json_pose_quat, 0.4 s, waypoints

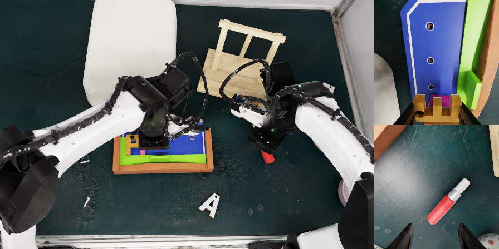R 279 -246 88, 5 1 -100, 77 -63 3, 58. L 288 19 82, 9 -8 -99, -100 -2 -9, 53. Camera -5 5 860, 38 -7 -92, -3 -100 7
{"right": {"position": [0.279, -0.246, 0.088], "rotation": [0.005, 0.904, 0.428, 0.026], "gripper": 0.058}, "left": {"position": [0.288, 0.019, 0.082], "rotation": [0.004, -0.710, 0.702, -0.059], "gripper": 0.053}}

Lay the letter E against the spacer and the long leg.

{"right": {"position": [0.280, -0.245, 0.088], "rotation": [0.005, 0.902, 0.430, 0.027], "gripper": 0.057}, "left": {"position": [0.288, 0.021, 0.052], "rotation": [0.003, -0.709, 0.705, -0.021], "gripper": 0.013}}
